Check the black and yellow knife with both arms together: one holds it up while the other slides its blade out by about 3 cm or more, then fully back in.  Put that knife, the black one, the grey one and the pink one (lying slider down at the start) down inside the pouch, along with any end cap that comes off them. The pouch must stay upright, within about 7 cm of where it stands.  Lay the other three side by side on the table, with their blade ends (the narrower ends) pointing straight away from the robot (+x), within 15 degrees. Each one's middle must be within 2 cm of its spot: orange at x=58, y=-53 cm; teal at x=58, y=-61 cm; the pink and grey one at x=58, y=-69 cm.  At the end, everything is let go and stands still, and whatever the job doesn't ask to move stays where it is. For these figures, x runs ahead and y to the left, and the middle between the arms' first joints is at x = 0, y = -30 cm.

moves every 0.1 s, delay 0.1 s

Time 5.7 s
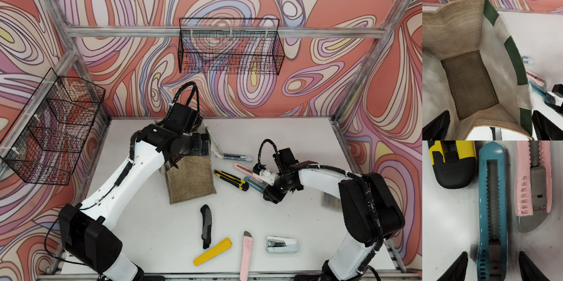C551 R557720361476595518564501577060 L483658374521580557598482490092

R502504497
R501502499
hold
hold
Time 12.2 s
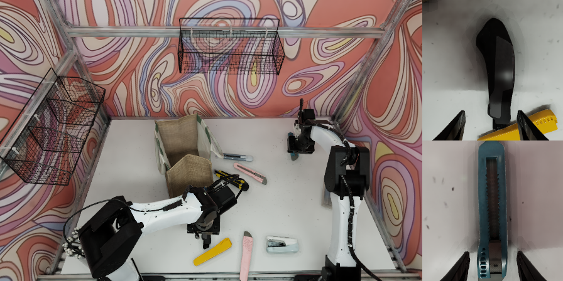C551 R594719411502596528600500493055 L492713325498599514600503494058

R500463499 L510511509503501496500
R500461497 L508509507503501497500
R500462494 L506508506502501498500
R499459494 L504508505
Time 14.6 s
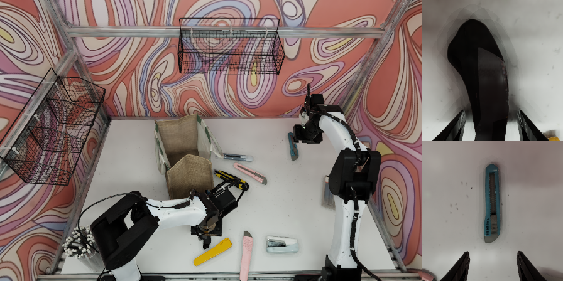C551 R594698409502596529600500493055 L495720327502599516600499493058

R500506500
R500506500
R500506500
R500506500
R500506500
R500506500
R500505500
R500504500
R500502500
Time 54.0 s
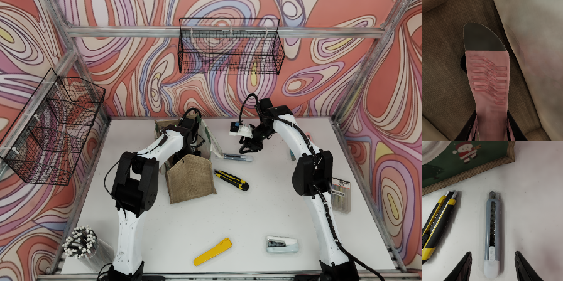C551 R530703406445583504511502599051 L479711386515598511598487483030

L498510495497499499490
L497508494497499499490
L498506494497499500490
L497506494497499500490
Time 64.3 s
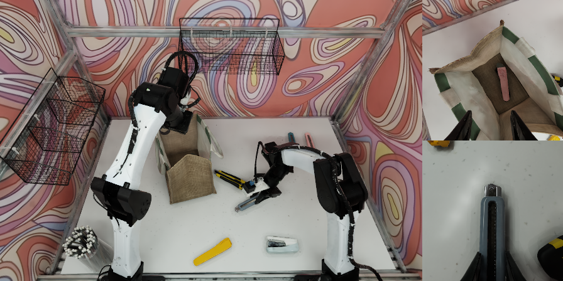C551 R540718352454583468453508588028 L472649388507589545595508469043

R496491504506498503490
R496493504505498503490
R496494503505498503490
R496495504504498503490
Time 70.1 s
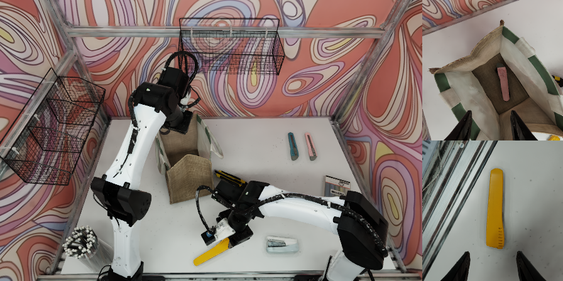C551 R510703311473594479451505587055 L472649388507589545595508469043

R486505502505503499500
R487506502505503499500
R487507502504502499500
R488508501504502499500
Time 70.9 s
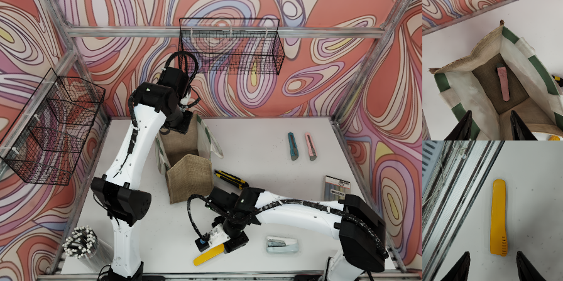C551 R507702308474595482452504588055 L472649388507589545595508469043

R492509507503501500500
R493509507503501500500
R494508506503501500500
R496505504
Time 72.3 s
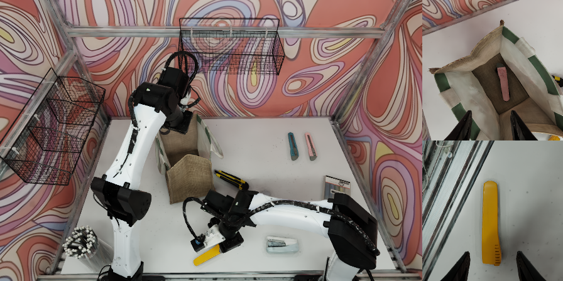C551 R503709309474595484453502588055 L472649388507589545595508469043

R496520497
R496515499
R497513500
R500514498
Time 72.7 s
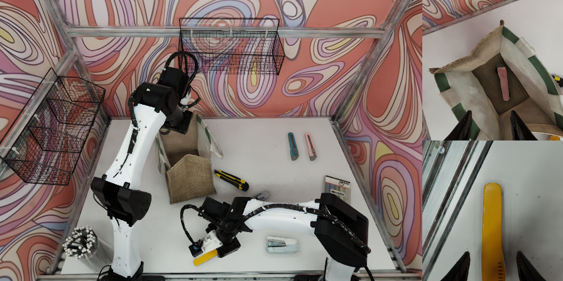C551 R502714308474595485453501588055 L472649388507589545595508469043

R501514498
R502514498
R501513498
R502513498
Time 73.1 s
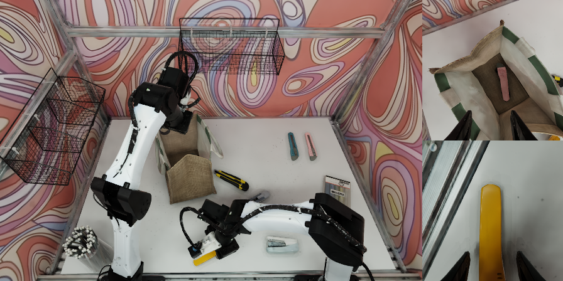C551 R501718308474595485453501588055 L472649388507589545595508469043

R502511498
R503508498
R504505498
R504504498
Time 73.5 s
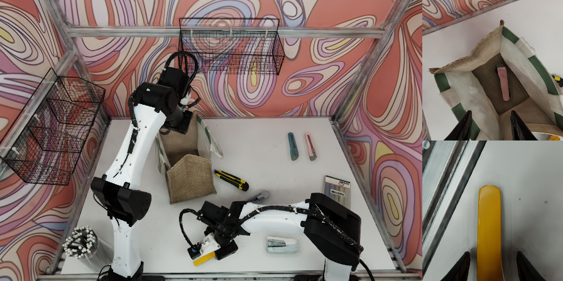C551 R500719308473595485453501588055 L472649388507589545595508469043

R505505498
R505504498
R503502499
hold
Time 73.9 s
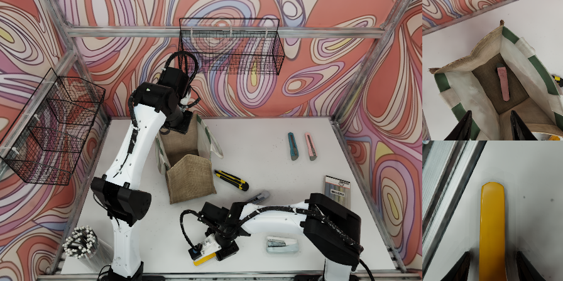C551 R502720307475595484453502588055 L472649388507589545595508469043

hold
hold
R500499500500500500460
R500499500500500500460
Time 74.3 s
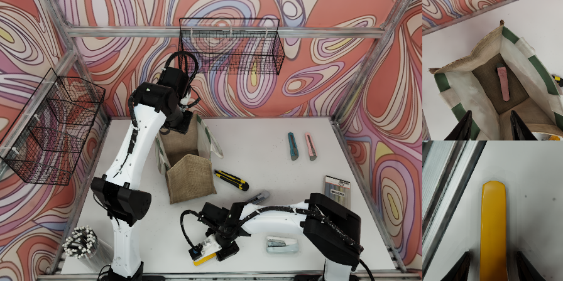C551 R502720307475595484453502588046 L472649388507589545595508469043

R500499500500500500463
R500499500500500500472
R500499500500500500472
R499499500500500500472
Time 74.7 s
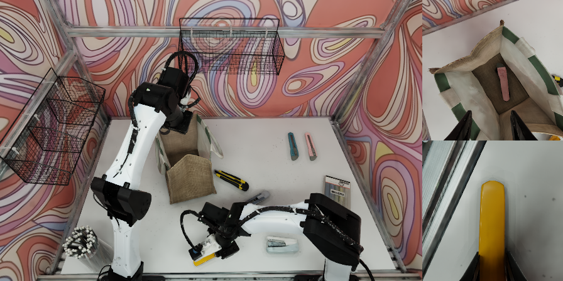C551 R502720307475596485453502588029 L472649388507589545595508469043

R503485504
R506471507
R508457510
R505458509
R510465520501507503490
R519477528500515501490
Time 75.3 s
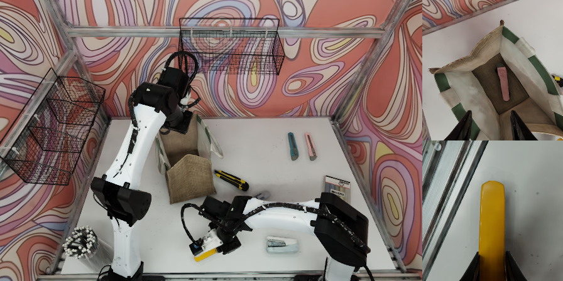C551 R503712310474595485455501589029 L472649388507589545595508469043

R519485525500514500490
R520489526500515500490 L509501488499502500510
R520492526500515500490 L518502476499504501510
R521493529500517501490 L524503466499506501506
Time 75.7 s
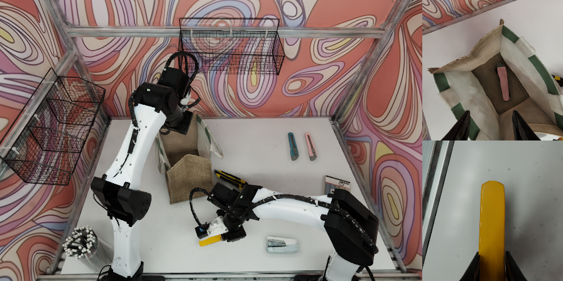C551 R508710318473596489469502595029 L474651386507590542594508468052

R523492534501519501490 L527495461502506500500
R521491535501519502490 L525488463505505499500
R519490535502518502490 L522488466506504499500
R519491535502518502490 L523494467505504500500
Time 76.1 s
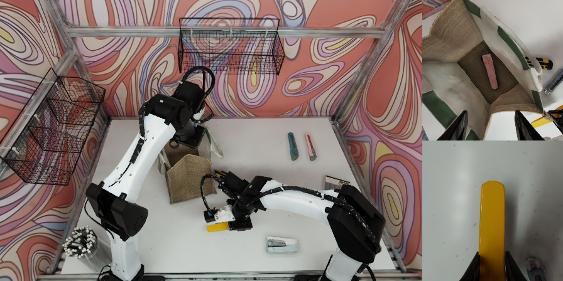C551 R516710329473596493489504599029 L484652372510591540591508459053

R519491535502518502490 L523500468504504501500
R519491535502518502490 L523503468503503501500
R518491536502518502490 L523507471503505499500
R517491538503518502490 L522510473503507498500
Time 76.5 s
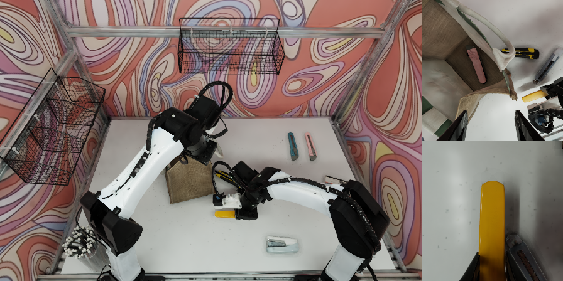C551 R524710338473596498508504600029 L493655361512592538587509451053

R516490539503518502490 L522513474503508496500
R515491541504518502490 L523517479503510495500
R515493542503518502490 L525521483503512493500
R516496540502518502490 L526524487502514492500
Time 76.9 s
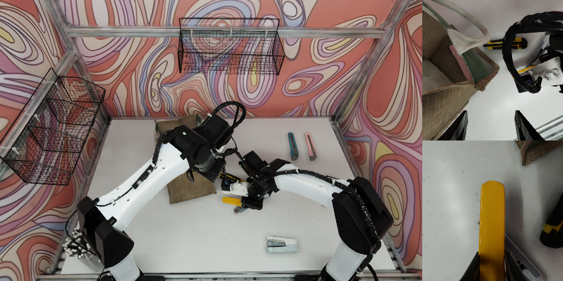C551 R530709349473596505526503596029 L498663352516592536582508443053

R517496540502518501490 L528526490502515491500
R517495540502519501490 L530526492503516491500
R516494541503519501490 L531526492503516491500
R517495541502519501490 L532526494503516492500
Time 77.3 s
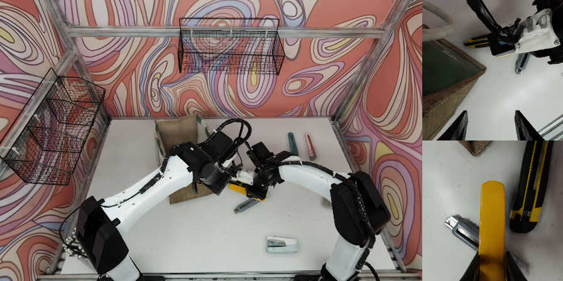C551 R537709359474596510544503590029 L505676349523592530574503433053

R519496541502519501490 L533526496503516493500
R519496541502519501490 L533528498503515494500
R520496540502519500490 L533534499501514496500
R519495540502519500490 L532540499500514498500
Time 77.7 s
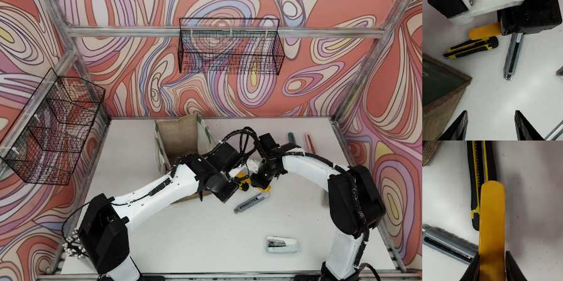C551 R543709370476596515560502580029 L513684347532591528565501424053

R520495539502519500490 L531541499500514498500
R522496538501519500490 L531540499500514498500
R523497537501520500490 L531539499500514497500
R523497537500519500490 L531539499500514497500
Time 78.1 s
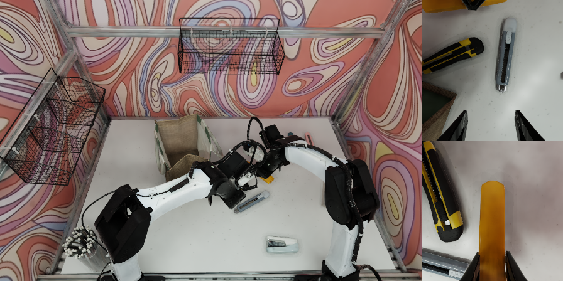C551 R549709382480596520574501567029 L521697348534591523556500417053

R524498538500521500490 L522527498500510497500
R525497541500522500490 L514515497500507498500
R523498535500520499490 L507505496501505498500
R524498535500520499490 L504502496501504498500
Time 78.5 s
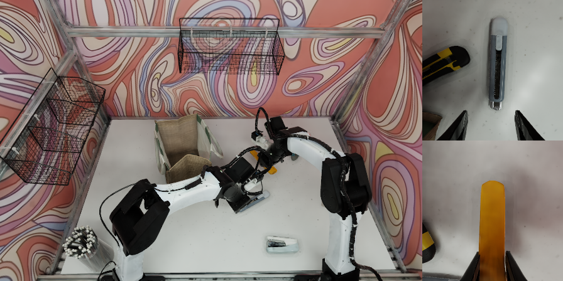C551 R556709393484596524586501551029 L526703348536591520550499414053

R526498535500521499490 L503503496500503499500
R524498533500519499490 L502503495500503499500
R526498535500520499490 L502502495
R527499535500521499490 L501502496
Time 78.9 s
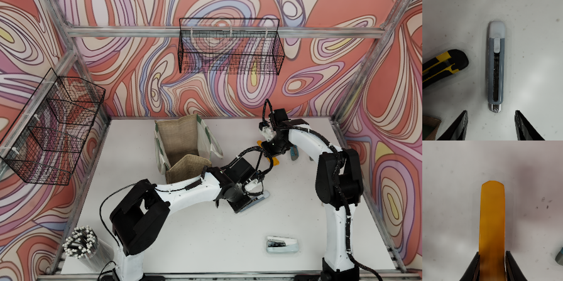C551 R561709403489596527593501536029 L526704347537591520549499413053

R524499532500519499490
R527501532499521499490 L500498501
R527501530498522499490 L500498501
R524501526499519499490 L499498501
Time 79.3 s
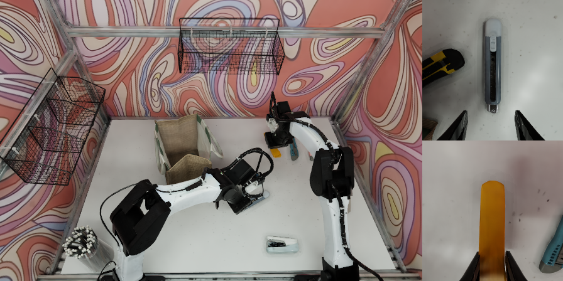C551 R568709415494595530599501516029 L527705347538590519547499412053

R520510516498515499490 L499498501
R516516507497510499490
R513518506498507499490 L499498500
R512516507499505499490
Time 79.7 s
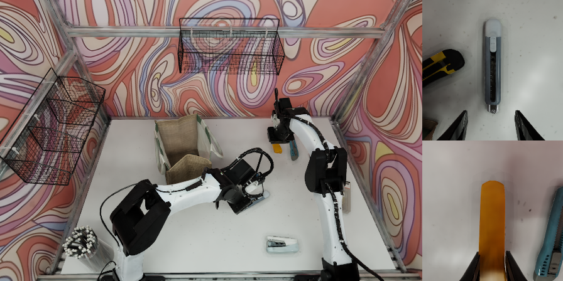C551 R572713419497596528600501505029 L527705347538590519547499412053

R511510509501504499490
R509506509502503499490 L499498501
R508505509503503499490 L499498501
R507506509503502499490
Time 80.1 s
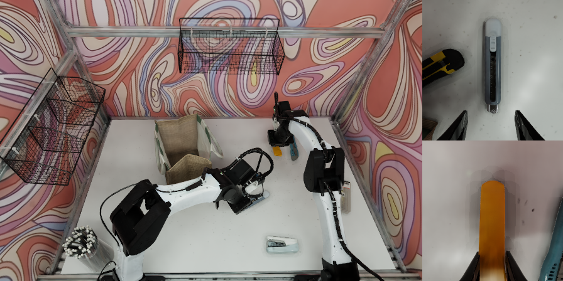C551 R573716419498597526600501502029 L527705347538590519547499412053

R507509508503502499490
R507513506
R507512505
R507506506
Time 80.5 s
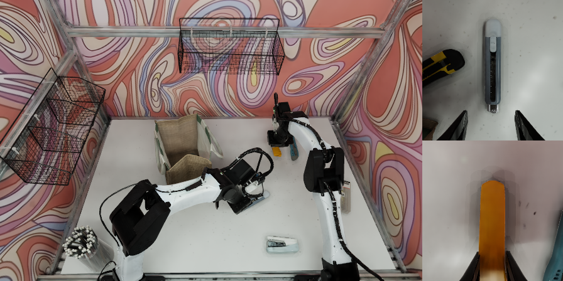C551 R573718419498596527600501502029 L527704347538590520547499412053

R507504507502502499490
R507504505
R507504505
R507504505
R506504504
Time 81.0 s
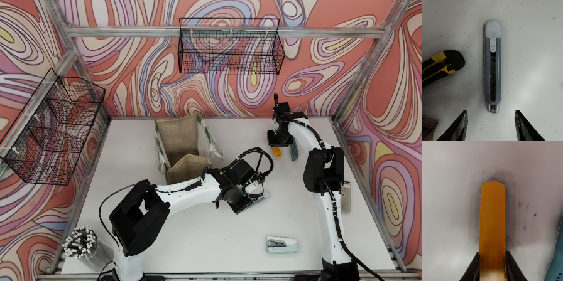C551 R573719420499596528600501501029 L527704347538590520547499412053

R505502503
R502500503
R500499502
hold
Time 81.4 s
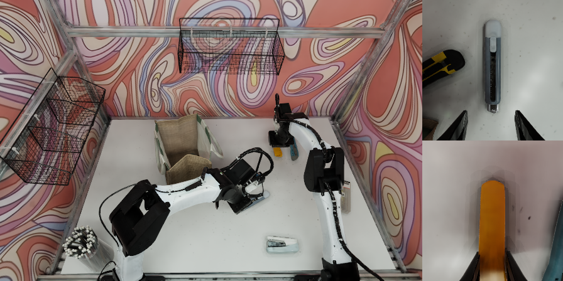C551 R575720421500596528600500500029 L527704347538590520547499412053

R499498501
R499497501
R499497501
R499497501
R499498501
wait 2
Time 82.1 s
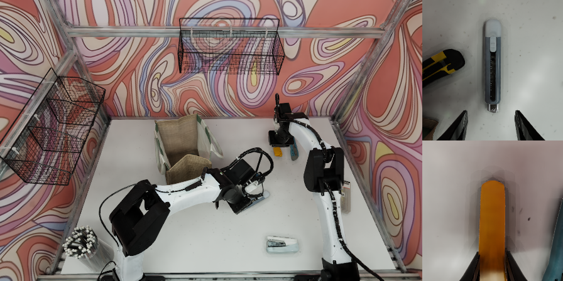C551 R575719421500596528600500500029 L527704347538590519547499412053

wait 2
R500500499500499500523 L508512504497500505500
R500500499500499500523 L516524508495501509500
R500500499500500500520 L517525509495500509500
R500485498 L513532506495500509500
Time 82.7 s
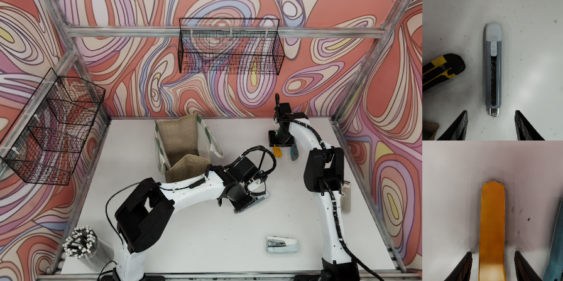C551 R575719421500596529600500500050 L531706350536592517547498412053

R500472497501500500500 L506532501495500509500
R500462496 L508528504496500508500
R500466496 L508523504498500506500
R501465493502500500500 L505521502498500505500
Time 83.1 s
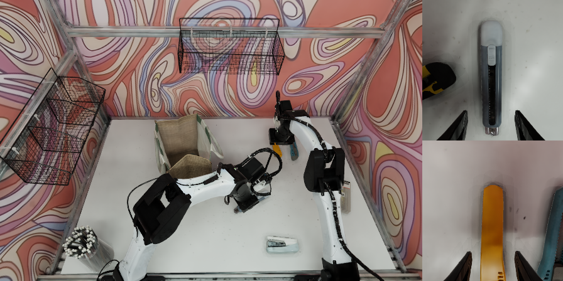C551 R575714422499596529600500500050 L533713350531594513547497412053

R501466491 L503519501499500504500
R502466490 L504518503499499503500
R502464492503500500500 L504518503500499503500
R502465493504500500500 L505516503
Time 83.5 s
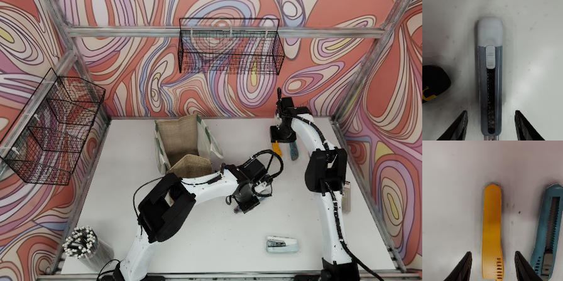C551 R575710420500596529600500500050 L533715350529595512546497411053

R501466494504500500500 L505515504
R501469495504500500500 L506514504
R501473495503500500500 L506514505
R501474494 L506514505
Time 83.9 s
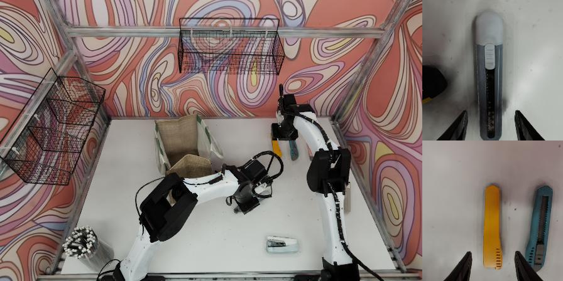C551 R575706420499595531600501500050 L533716350528595511546497411053

R501475493 L506514505
R501475494 L506513505
R500475496503500500500 L506512504
R500475497504500500500 L505511504
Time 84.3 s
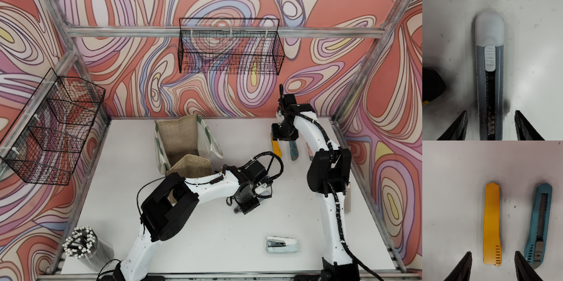C551 R575706419499595530600501500050 L534717350528595511546497411053

R500475498504500500500 L505510504
R500476498504500500500 L505510504
R500481498503500500500 L504509503
R500491497 L502506501
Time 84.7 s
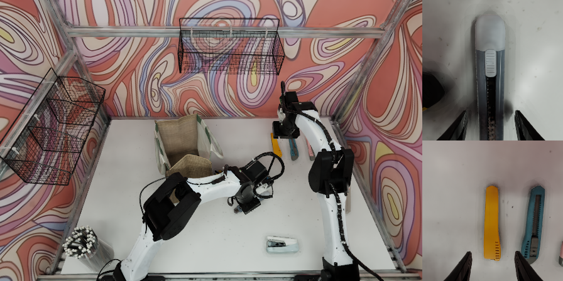C551 R575699419499594534600501500050 L535719350527595512546498411053

R500501497 L500502501
R500508497
R499507499
R499507499
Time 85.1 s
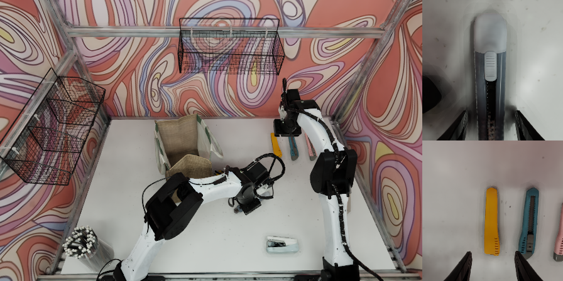C551 R575698418499594534600501500050 L535720351527595513547498412053

R499505500
R499505500
R499505500
R499505500
R500505500
R500504501
R500503501
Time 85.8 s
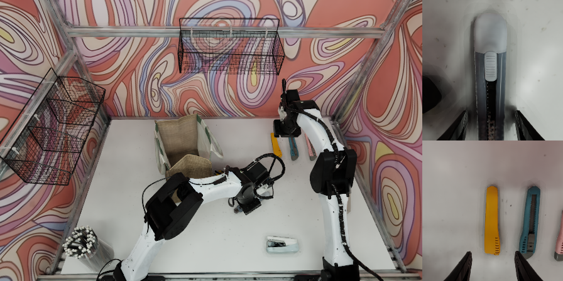C551 R575698418499594534600500500050 L535720351527595513547498412053

R500503501
R500503501
R500503501
R500503501
R500502501
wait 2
R500498501
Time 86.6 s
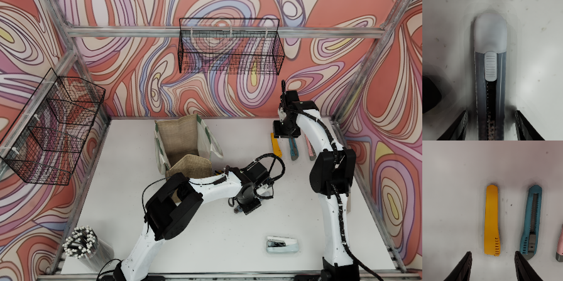C551 R575700418500594533600500500050 L535720351527595513547498412053

R500498501
R500498501 L500500500500500500460
R500498501 L500500500500500500460
R500498501 L500500500500500500465
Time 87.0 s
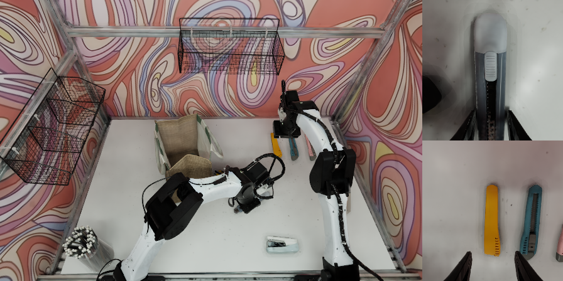C551 R575700418500594533600500500050 L535720351527595513547499412028

R500498501 L500500500500500500473
R500498501 L500500500500500500473
R500498501 L500500500500500500473
R500498501 L500485500
R500498501 L500470500
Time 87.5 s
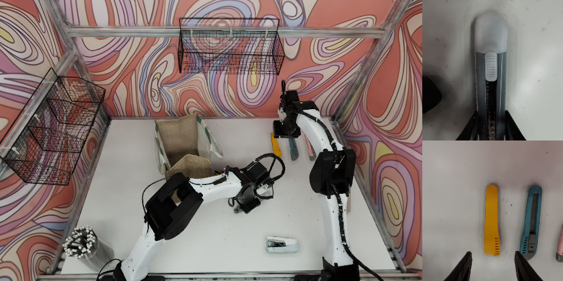C551 R575700418500594533600500500050 L535720351527596513547499412028

R500498501 L500456500
R500498501 L501457501
L495452501501499499490
L489446500501497498490
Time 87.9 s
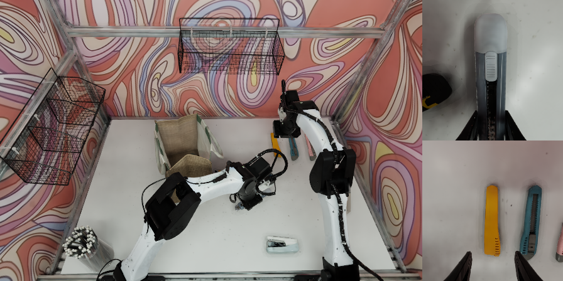C551 R575699418500594533600500500050 L535714351525596512547498412028

L486438501502496498490
L489445502503496497490
R492501491501495501513 L485445505503495497490
R485502482502490501513 L479448506502493498490
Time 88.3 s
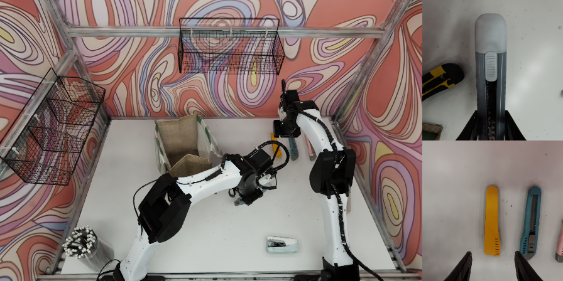C551 R575700419499594534600500500056 L533701351526596513549498413028

R478501474503485502508 L474446506502492498490
R478487483506486502500 L479452506503493498490
R476477489511485504500 L479448505503493497490
R475478488511484504500 L479447504503493497490
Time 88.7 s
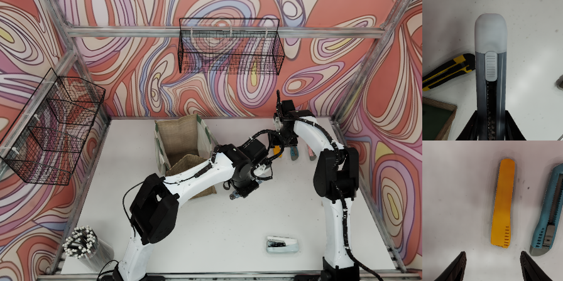C551 R570704411496595532599501511063 L528690353525596515554499416028

R474486478508482504500 L475444504503493497490
R478487484507485504500 L478451503503494498490
R477488484507484504500 L477450503503493498490
R476489482508484504500 L476450503503493498490
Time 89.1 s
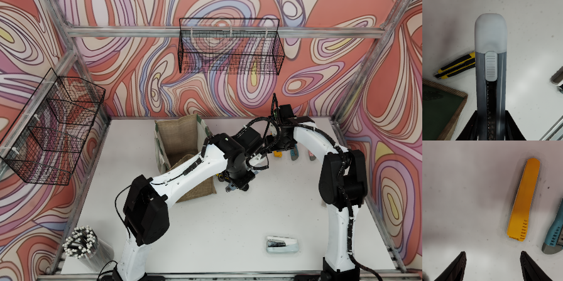C551 R564704404489593534597502524063 L523679355525595518559499419028

R474490476507482504500 L472447503502492498490
R477488481507484504500 L475454502502493498490
R476486483507484504500 L472454502503492498490
R476488481507483504500 L470455501503492499490
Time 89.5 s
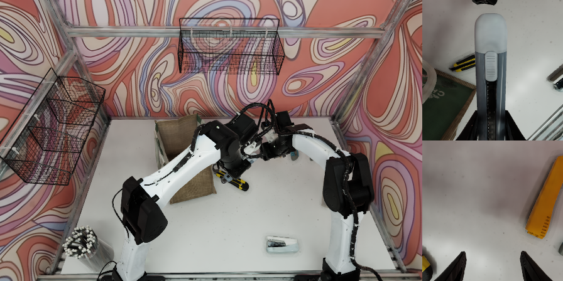C551 R557704398483592535593503537063 L518669358525595520564500423028

R474491474507482504500 L466451503503491498490
R477491478506484504500 L471457503503493498490
R477490479506484504500 L467464505503493498490
R476489479507483504500 L463471506502492499490
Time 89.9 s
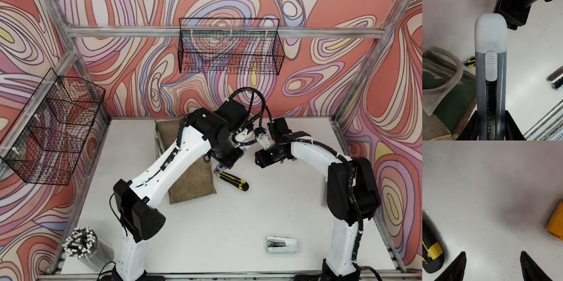C551 R551705391476591535587503550063 L511658361525593525569500428028

R474492473507482504500 L458470510503491499490
R478491477505484504500 L467470508504494498490
R477491479506484504500 L467474510504494498490
R477491478506484505500 L465481512503494498490
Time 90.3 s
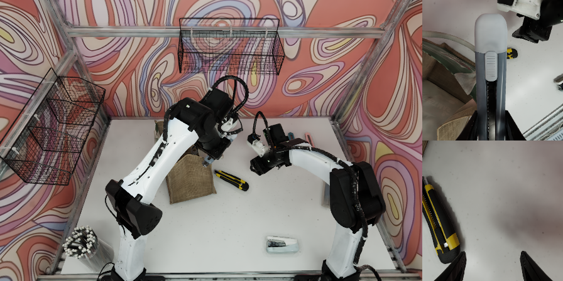C551 R545705385470589534579503562063 L502653366523593528576500435028

R474494471506482505500 L459484517502492498490
R478492476505484504500 L466485513503493498490
R478491477506484504500 L470487513502494498490
R478492477506484505500 L472492514502494498490
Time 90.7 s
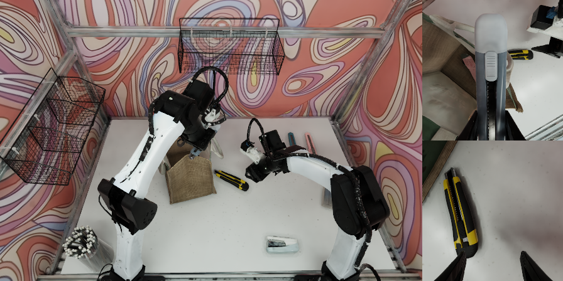C551 R538706379464587532570502572063 L490653373519593530583501444028

R476494471505482505500 L469494517501493498490
R478493476504484504500 L472497517501494498490
R485492485504489504500 L477499516500495498490
R493491492503493504500 L484502513500497498490
